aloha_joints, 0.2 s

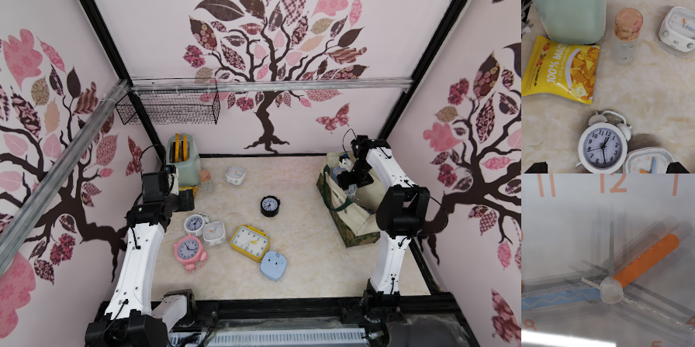R joints -3 122 113 -78 1 -15, 424 -323 138, 5 -1 -100, 22 -97 2, 80. L joints 7 65 63 -45 2 2, 317 333 250, 69 4 -72, 6 -100 0, 70. Camera -116 60 891, 64 -1 -77, -2 -100 -1
[0.127, 1.129, 1.092, -0.780, 0.041, 0.031, 0.77, -0.044, 2.129, 1.974, -1.368, 0.009, -0.269, 0.89]

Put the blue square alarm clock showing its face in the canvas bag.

[0.127, 1.129, 1.092, -0.780, 0.041, 0.031, 0.78, -0.042, 2.127, 2.018, -1.424, 0.009, -0.267, 0.90]
